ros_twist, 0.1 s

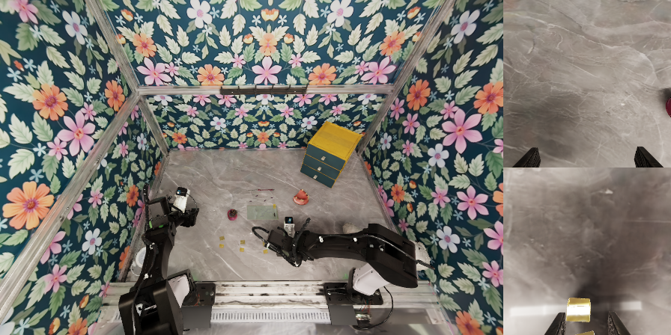R 173 -81 26, 42 -3 -91, -4 -100 2, 31. L 294 329 125, 73 -20 -66, -25 -97 1, 69. Camera -113 62 906, 63 0 -78, 0 -100 -1

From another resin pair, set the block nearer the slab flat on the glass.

right_twist: {linear: {x: 0.009, y: 0.004, z: -0.024}, angular: {x: -0.04, y: 0.03, z: -0.03}}
right_gripper: {position: 0.032}
left_twist: {linear: {x: 0.000, y: 0.000, z: 0.000}, angular: {x: 0.00, y: 0.00, z: 0.00}}
left_gripper: {position: 0.070}
